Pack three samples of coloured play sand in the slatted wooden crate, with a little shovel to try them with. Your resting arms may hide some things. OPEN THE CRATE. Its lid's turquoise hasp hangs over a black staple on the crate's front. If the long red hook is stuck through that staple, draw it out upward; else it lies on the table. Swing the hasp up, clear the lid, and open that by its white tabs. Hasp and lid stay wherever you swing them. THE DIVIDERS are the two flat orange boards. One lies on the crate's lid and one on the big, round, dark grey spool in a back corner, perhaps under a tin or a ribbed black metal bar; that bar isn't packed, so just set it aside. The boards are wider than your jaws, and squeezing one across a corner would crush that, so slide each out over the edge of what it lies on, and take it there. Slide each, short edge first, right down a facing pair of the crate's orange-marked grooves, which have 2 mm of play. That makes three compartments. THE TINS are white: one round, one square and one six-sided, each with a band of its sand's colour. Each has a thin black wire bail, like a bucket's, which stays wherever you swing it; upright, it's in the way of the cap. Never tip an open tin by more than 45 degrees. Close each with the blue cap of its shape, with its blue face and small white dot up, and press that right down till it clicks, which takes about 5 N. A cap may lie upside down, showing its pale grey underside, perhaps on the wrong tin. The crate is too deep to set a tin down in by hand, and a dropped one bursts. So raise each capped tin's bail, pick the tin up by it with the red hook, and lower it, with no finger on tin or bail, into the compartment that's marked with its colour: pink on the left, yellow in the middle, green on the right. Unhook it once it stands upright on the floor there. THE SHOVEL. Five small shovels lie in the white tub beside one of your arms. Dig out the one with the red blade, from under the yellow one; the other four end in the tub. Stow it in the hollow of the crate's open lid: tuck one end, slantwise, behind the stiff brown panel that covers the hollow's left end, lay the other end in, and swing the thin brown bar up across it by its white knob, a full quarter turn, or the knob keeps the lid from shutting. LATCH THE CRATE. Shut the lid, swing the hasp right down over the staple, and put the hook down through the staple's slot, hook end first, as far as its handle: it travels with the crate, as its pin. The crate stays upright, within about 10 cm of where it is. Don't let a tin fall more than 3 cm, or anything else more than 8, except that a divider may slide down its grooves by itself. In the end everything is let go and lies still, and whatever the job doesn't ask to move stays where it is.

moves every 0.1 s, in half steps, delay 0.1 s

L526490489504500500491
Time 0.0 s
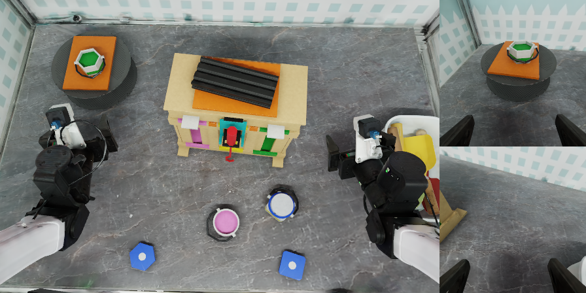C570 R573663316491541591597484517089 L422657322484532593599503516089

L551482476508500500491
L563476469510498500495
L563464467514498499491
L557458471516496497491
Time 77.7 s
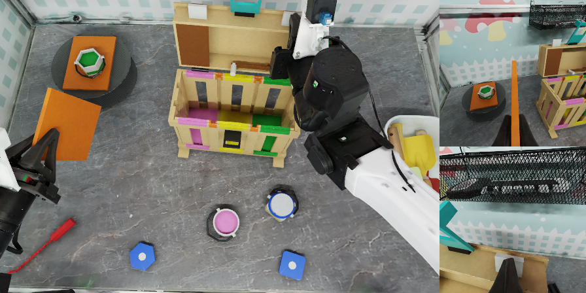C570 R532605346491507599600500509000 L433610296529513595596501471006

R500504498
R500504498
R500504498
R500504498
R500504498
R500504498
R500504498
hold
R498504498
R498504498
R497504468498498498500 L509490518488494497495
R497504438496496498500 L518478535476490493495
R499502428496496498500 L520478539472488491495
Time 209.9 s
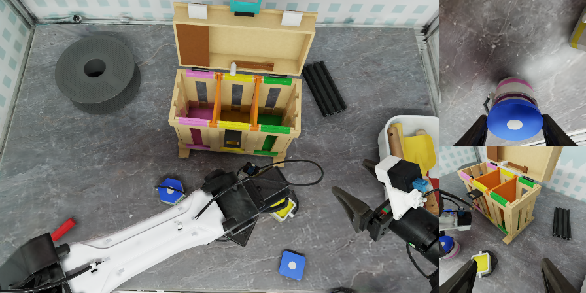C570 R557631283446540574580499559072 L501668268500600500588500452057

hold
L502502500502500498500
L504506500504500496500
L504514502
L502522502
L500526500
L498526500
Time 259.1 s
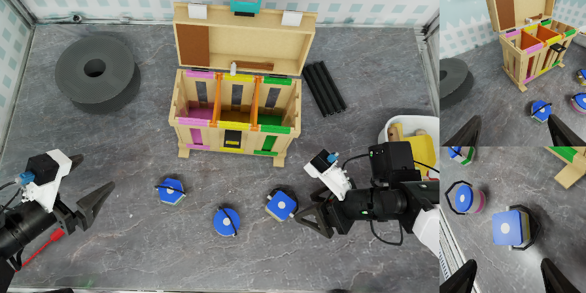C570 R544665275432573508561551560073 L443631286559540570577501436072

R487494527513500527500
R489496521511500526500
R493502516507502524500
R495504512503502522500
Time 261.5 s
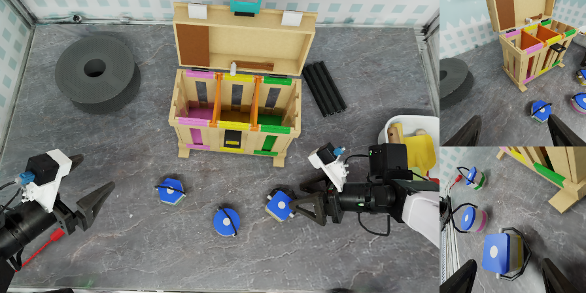C570 R540670282418555514551560562073 L443631286559540570577501436072

R476520511
R478522509496504496500
R480520497492504496500
R481518487492502496500
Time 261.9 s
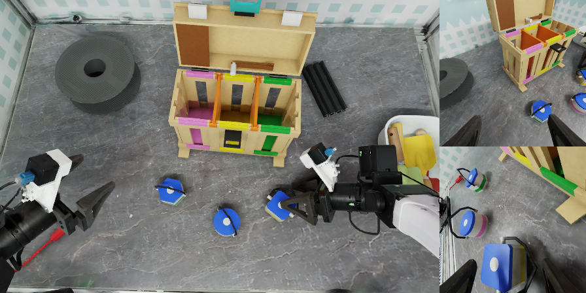C570 R536671281417554514550561561073 L443631286559540570577501436072

R489502484492502494500
R494486490492502494500
R496468494496504494500
R494462494496504494500
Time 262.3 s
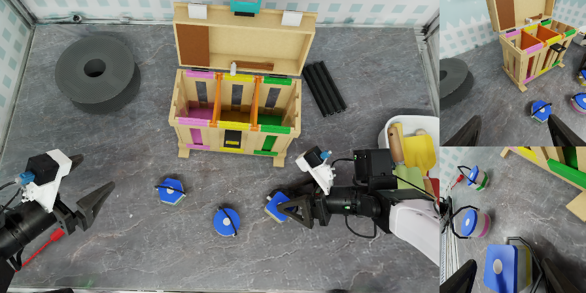C570 R535669279417554514550562560073 L443631286559540570577501436072

R490462492496502494500
R486464493496502494500
R484468491498504494500
R483470489498504494500
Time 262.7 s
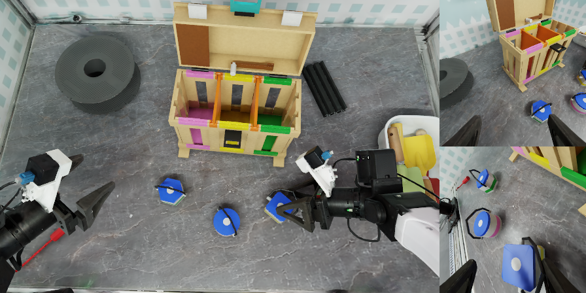C570 R533664277417554513550562560073 L443631286559540570577501436072

R481476487498504494500
R483488485496504494500
R487496485494506494500
R489502486496506494500
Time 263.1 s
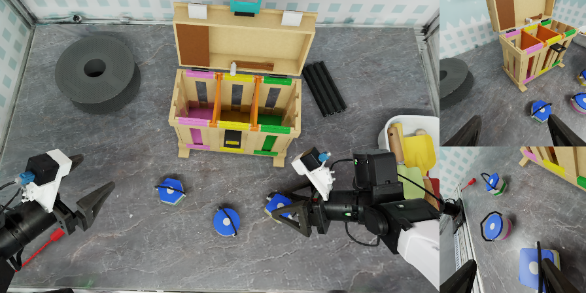C570 R530659275417554513549562561073 L443631286559540570577501436072

R492502490498506494500
R490502492500504494500
R490500494502504494500
R490500496502504494500
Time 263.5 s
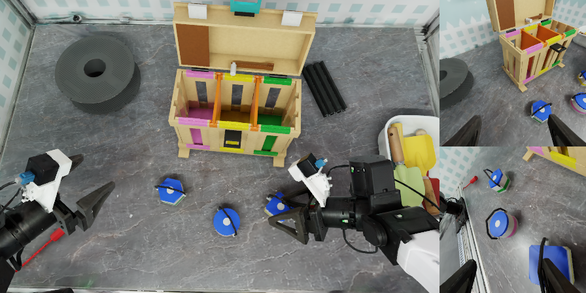C570 R528659272417554512550563560073 L443631286559540570577501436072

R494502500502504494500
R498502506502504496500
R500504508502504496500
R500504508502504496500
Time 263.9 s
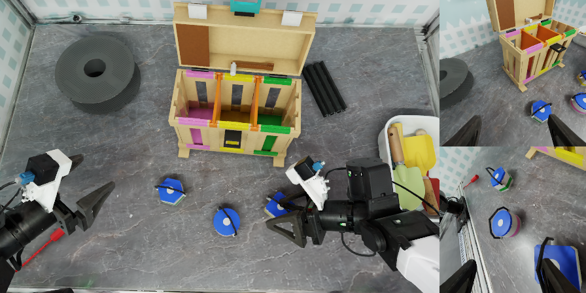C570 R528659271417555512550563560073 L443631286559540570577501436072

R500502508504504496500
R500502508504504496500
R498502508504504496500
R498500506
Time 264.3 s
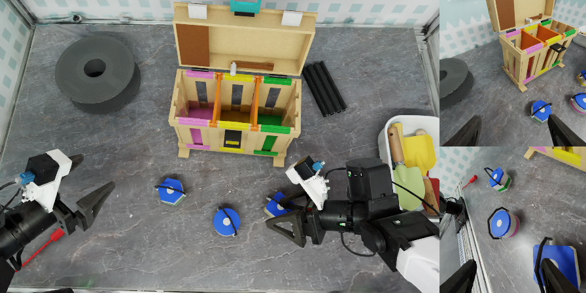C570 R528659271418555513551562560073 L443631286559540570577501436072

R500500504
hold
hold
hold
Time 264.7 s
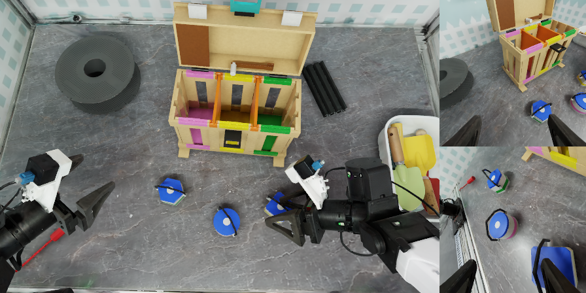C570 R528659272418556514552561560073 L443631286559540570577501436072

hold
R516494495496498500500 L489524484488500509494
R530490491492496500500 L477548469475502517494
R530486489492494500500 L477550467475504517500
R532474499498494502500 L471548467469506525493
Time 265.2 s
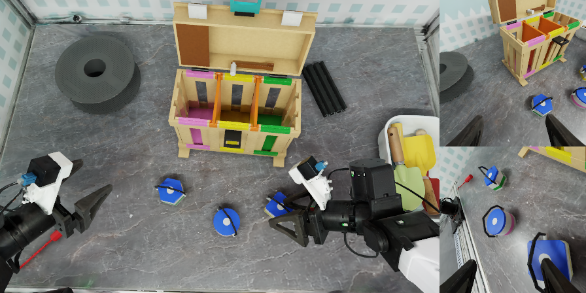C570 R531660272420558514554561558073 L440635284556548568577500437067

R536470504502496502500 L466548465465508532493
R543460514516504497500 L456548466464508538490
R543452520530508493500 L450556462462506540493
R541444520540512490500 L448560458462506540489
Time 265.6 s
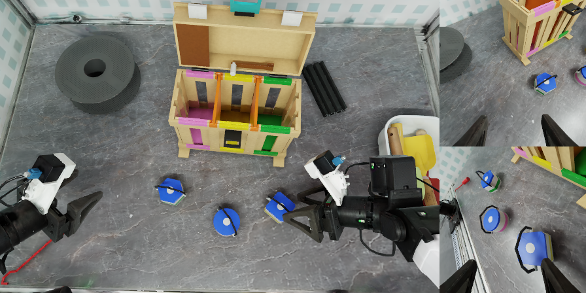C570 R538655274421558521557556560073 L435641282549566557576500435055

R543442524543516486500 L448558456462506540493
R545448524541518484500 L446556456462506540490
R547454524541518484500 L446554456462506540493
R549458526541520482500 L446554456460506540490
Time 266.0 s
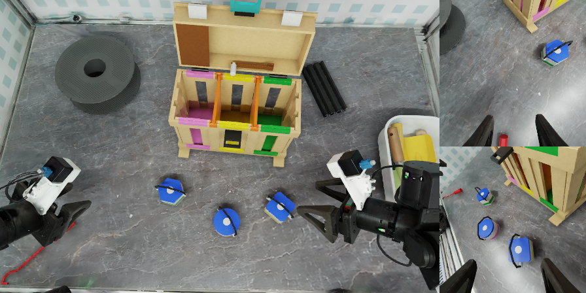C570 R544645277428555542566536566073 L427650277537583542574500433041

R549458526541520482500 L446550458462506540493
R547456526543520482500 L446548458462506540490
R547454528543520484500 L448546458462508538493
R535468522531514487500 L460530466471506529500
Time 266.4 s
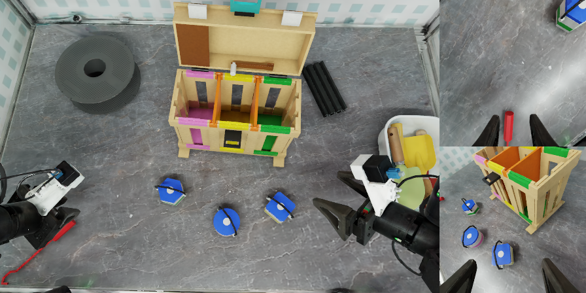C570 R551637280437548561575516564074 L420658273522594526573502432029

R533472521528512489500 L467528469473506525500
R529474519524512489500 L471524469475506523500
R531476517524514491500 L473526469473506521500
R523480513518510491500 L479520473477504517500
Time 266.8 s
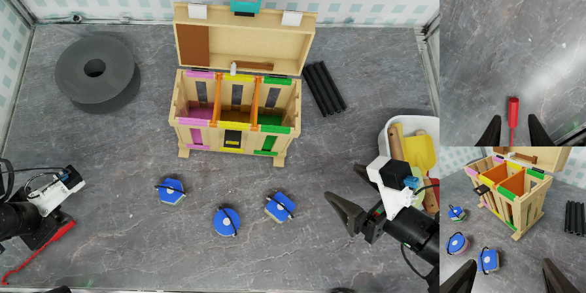C570 R554633282443543570579505561074 L415662271512598516572502431029

R517486511512506493500 L483518475479504515500
R510490510508504496500 L485516475481504513500
R510496510504502496500 L487516475481504513500
R508496510 L487516475482504511500
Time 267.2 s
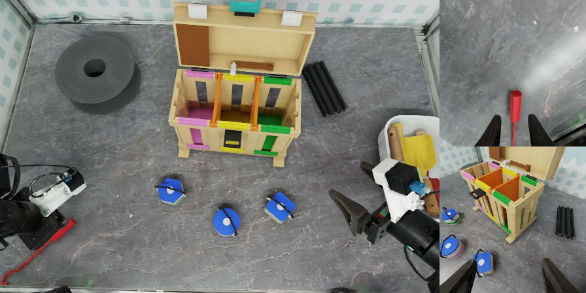C570 R556631282445540573580501560074 L413665270507599509571501430029

R508496510 L489516474482506511500
R504494508 L489518474480504511500
R504492506 L491518474482504509500
R502492504 L495514476486504507500
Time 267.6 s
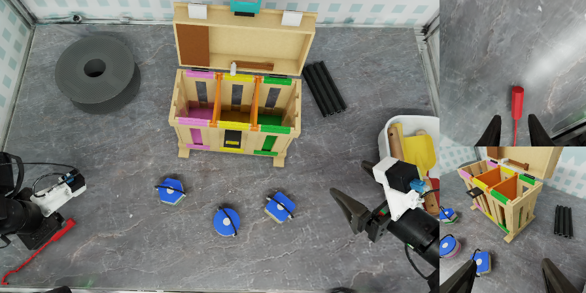C570 R556632283446541573581500559074 L411666269503600504571501429029

R502492502 L499508478488504505500
R500492502 L501508478488504503500
R500494502 L503508478488504503500
R500494500 L503508478488504501500
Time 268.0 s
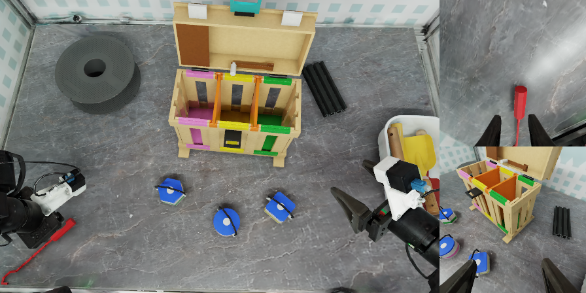C570 R557631283446541574581499559074 L410666269501600504570502429029

L503506478490502500500
L503506480492502500500
L501504486494500500500
L502500492
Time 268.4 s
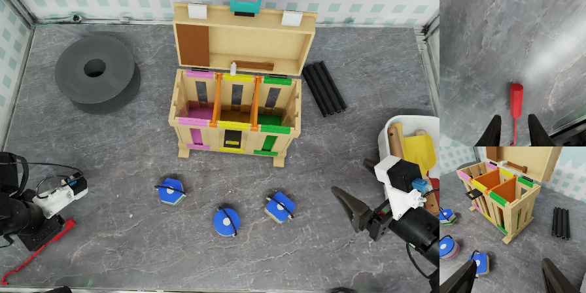C570 R557631283446540574581499559074 L411668267501600500570500428029

hold
hold
hold
hold
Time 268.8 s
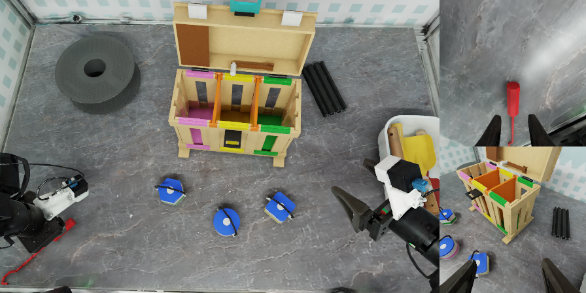C570 R557631283446540574581499559074 L411667266501600499569499428029

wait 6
L498518510504502500500
L497534516506502502500
L497540516506502502500
L499540514
L497536514504502500500
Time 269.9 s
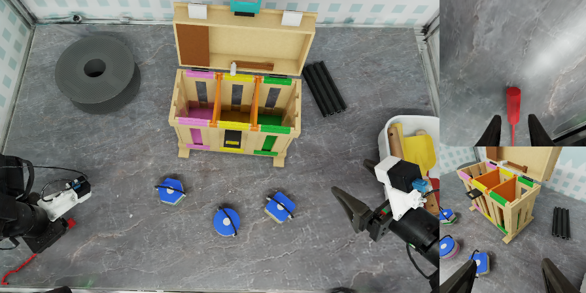C570 R557631283446540574581499559074 L411672267500600501569500428029

L498534510
L498526508
L498522506
L498520506500502500500
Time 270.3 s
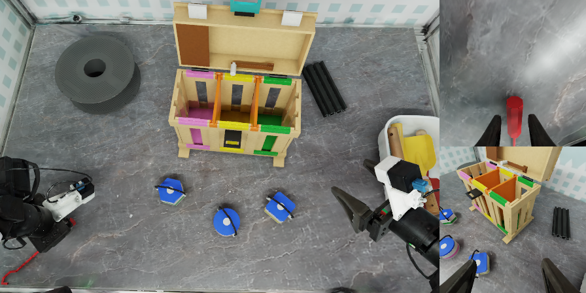C570 R557631283446540574581499559074 L411675267500600501569501428029

L500524502
L500526500496500498500
L500526498
L500520500
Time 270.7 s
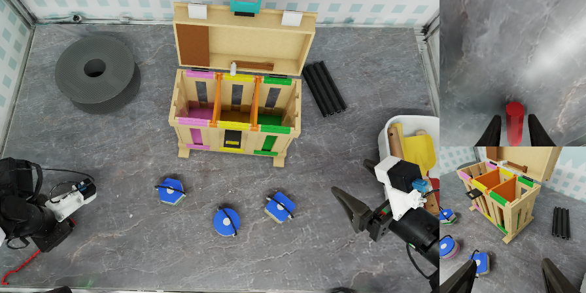C570 R557631283446540574581499559074 L411678267500600500569500428029

L500514500
L500510502
L500508502
L500508500
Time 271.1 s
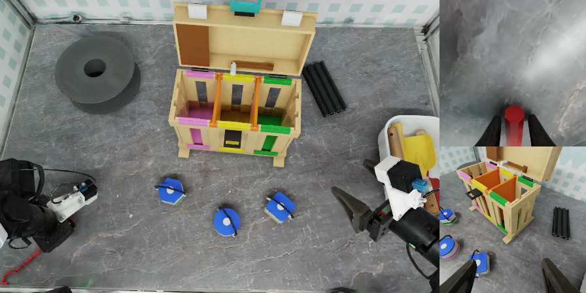C570 R557631283446540574581499559074 L411679267500600500569500428029

L500508500
L500508500
L500506500
hold
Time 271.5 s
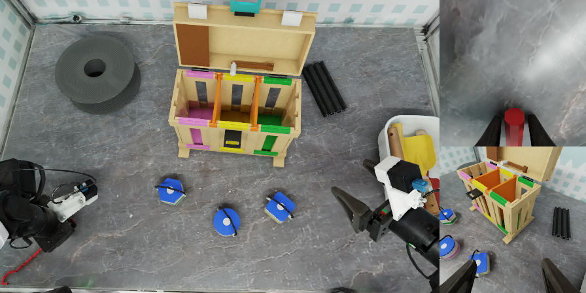C570 R557631283446540574581499559074 L411680267500600500569499428029

hold
hold
L502500500500502500472
L502500500500502500472
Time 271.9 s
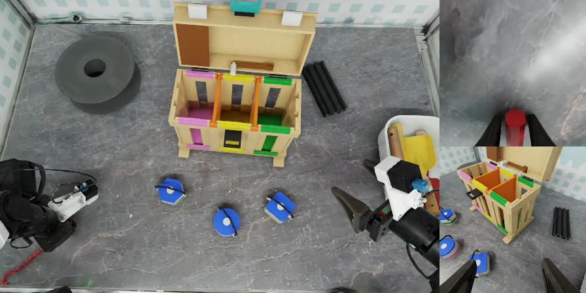C570 R557631283446540574581499559074 L411680267500600500569500427018

L500500498500500500484
L500500498500500500484
L500500500500500500484
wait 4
L506470490496500496490
L509440480492500494490
L522410505501500488490
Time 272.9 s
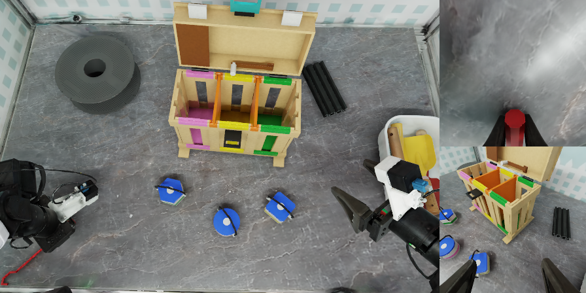C570 R557631283446540574581499559074 L411676266501600498568498427018

L534390539515498481490
L549386562525498473490
L563388571531498467490
L575398577534500460490
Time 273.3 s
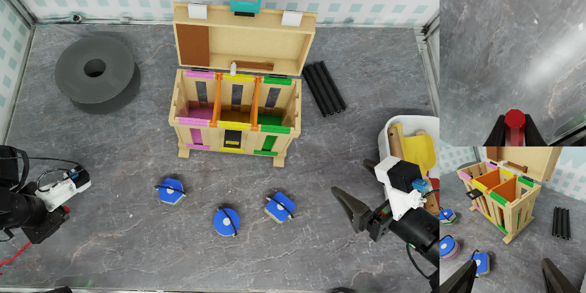C570 R557631283446540574581499559074 L415662275510599510567501426018

L580406581538500458490
L581420576536502458490
L579430575536502458490
L565440567532502465490
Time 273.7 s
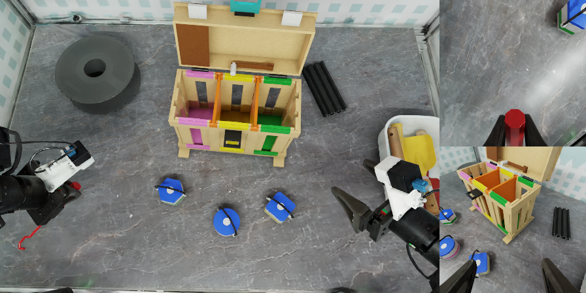C570 R557631283446540574581499559074 L426653284528593523566499425018

L565438567532504465490
L567430569534506462490
L561434563531508467490
L567426561530510463490
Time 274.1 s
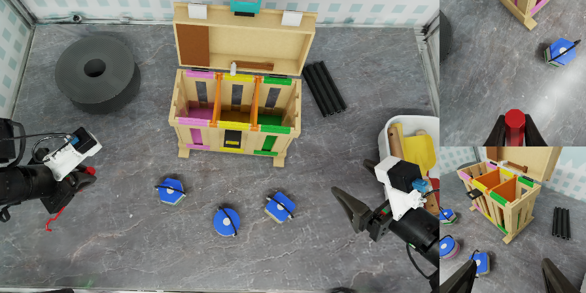C570 R557631283446540574581499559074 L435647292543584533563498422018

L577420561532514459490
L587408558534518452490
L591400556536520450490
L590394548534524450490
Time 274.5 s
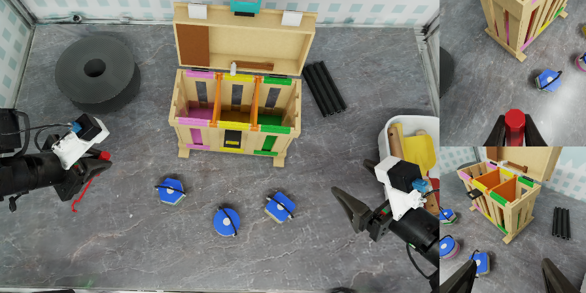C570 R557631283446540574581499559074 L447639297561570537556496417018

L590390538534526450490
L587386528532528451490
L585384520532532451490
L583384510530534453490
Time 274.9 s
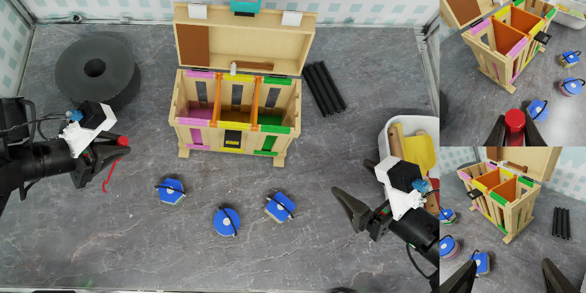C570 R557631283446540574581499559074 L457630300576554536546494411018

L578386505532538453490
L574410495530540455490
L566432491528538459490
L550452492523530467490
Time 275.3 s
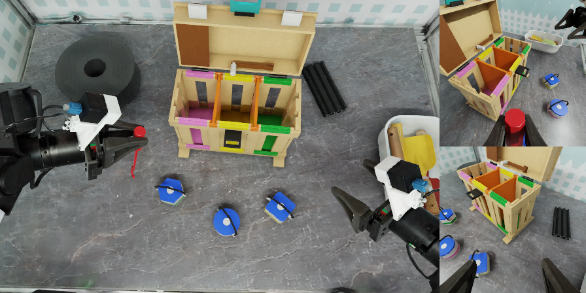C570 R557631283446540574581499559074 L468621300590534527529497404018

L538474488515524475490
L528482489513520479490
L523486487511518483490
L519488487509516486490
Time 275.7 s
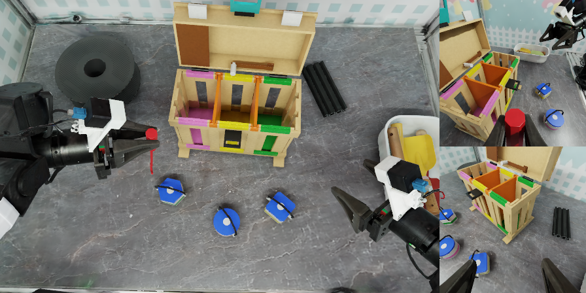C570 R557631283446540574581499559074 L472621298595525520521498402018

L518488489509516488490
L518490489507514488490
L518492489507514488490
L516494489506512490490
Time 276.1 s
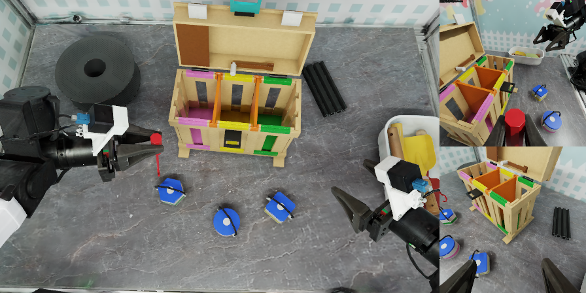C570 R557631283446540574581499559074 L474623297597521515516498401018

L514488493508510492490
L510484496508508494490
L508482498506506494490
L506484498506506494490
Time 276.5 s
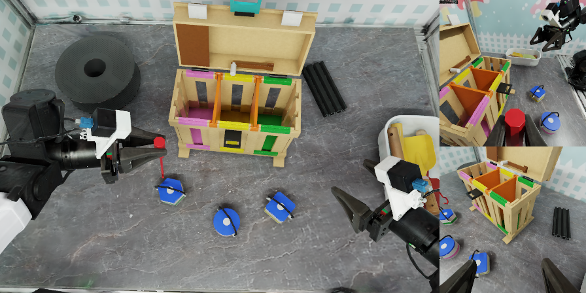C570 R557631283446540574581499559074 L475623296597520514514499401018

L506484498506506494490
L506486498504506494490
L506488498504504496490
L504492498
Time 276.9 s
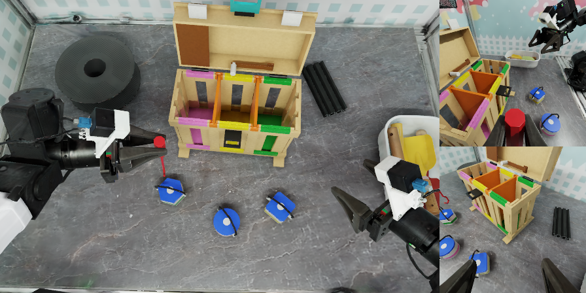C570 R557631283446540574581499559074 L475622296598518512512500401018

L502494500
hold
hold
hold
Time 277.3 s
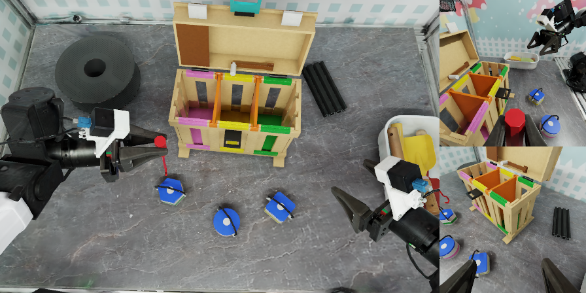C570 R557631283446540574581499559074 L476621296598517511511501401018

hold
L502512490
L503522480502500500490
L501520480
L501510478
L501498480506498500490
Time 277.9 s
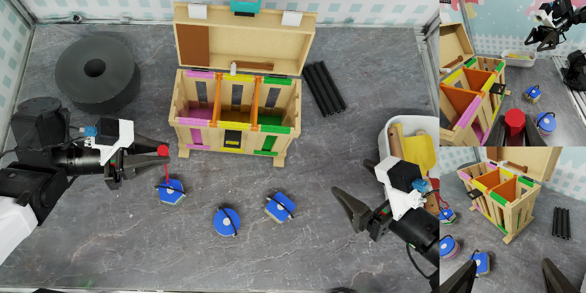C570 R557631283446540574581499559074 L476626293598517510511498401018

L501500478506498502490
L501500484
L499498488
L499500488
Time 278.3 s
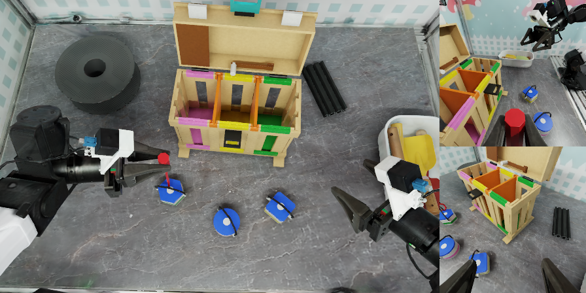C570 R557631283446540574581499559074 L477626289598516509509499400018

L499500486
L499500486
L500500490502494502490
L498500496502494502490
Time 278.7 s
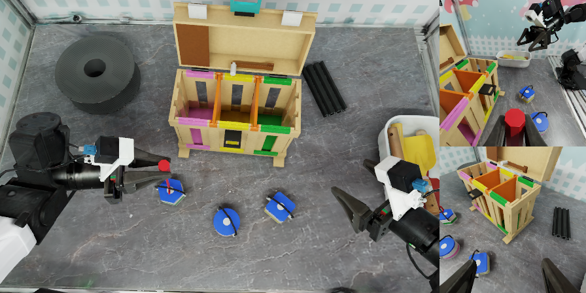C570 R557631283446540574581499559074 L477626286598516508509499400018

L498500502502494502490
L498500506502494504490
L498500506502494504490
L498500506502494504490
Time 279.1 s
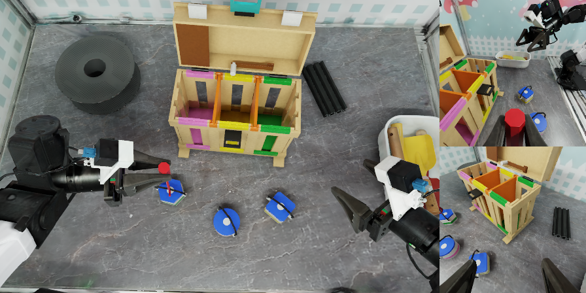C570 R557631283446540574581499559074 L477626286598516508509499400018

L496500506502494504490
L496500504502494502490
hold
hold
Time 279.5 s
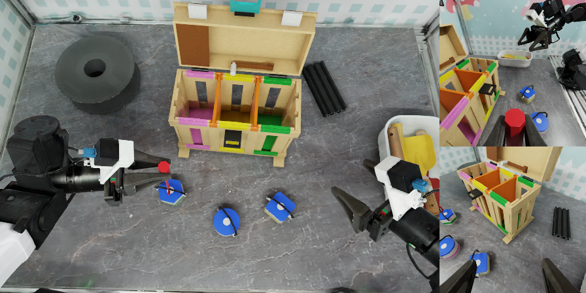C570 R557631283446540574581499559074 L477626286598517511511500401018

hold
hold
hold
hold
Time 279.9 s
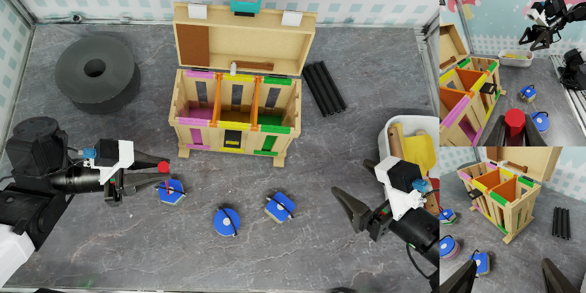C570 R557631283446540574581499559074 L477626286598517511512500401018

hold
hold
L500490498498500500490
L500482496496500502490
